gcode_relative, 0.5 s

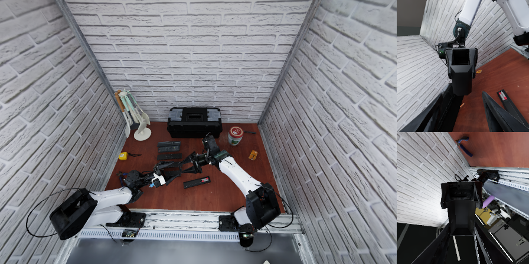R 199 -8 269, -30 93 -21, -64 -36 -68, 40. L 203 37 241, 33 -93 17, -63 -35 -70, 70. Camera -112 -102 932, 63 2 -77, 3 -100 -1

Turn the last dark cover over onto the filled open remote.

T1 G91 G1 X-0.6 Y-0.2 Z-0.2 A0.0 B0.0 C0.0 S29.3
T2 G91 G1 X6.1 Y-16.3 Z2.7 A-0.5 B0.5 C-0.1 S69.7
